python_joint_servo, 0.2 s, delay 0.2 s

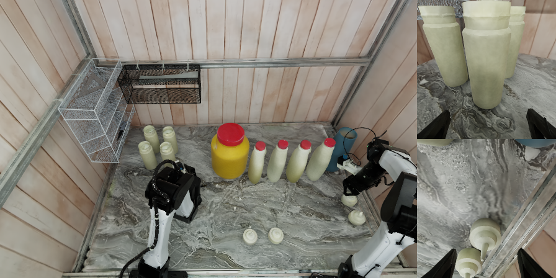R joints -22 108 81 -60 -1 -49, 331 -436 72, 4 2 -100, 45 -89 0, 73. L joints -20 125 34 78 -52 -10, 422 290 49, 84 52 -14, 53 -85 0, 90. Camera -139 101 911, 66 4 -75, 3 -100 -3
right.servo_j([-0.385, 1.879, 1.405, -1.048, -0.023, -0.853])
right.gripper.move(0.073)
left.servo_j([-0.344, 2.185, 0.591, 1.368, -0.899, -0.177])
left.gripper.move(0.090)

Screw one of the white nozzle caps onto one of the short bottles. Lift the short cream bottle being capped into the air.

right.servo_j([-0.395, 1.891, 1.397, -1.062, 0.014, -0.868])
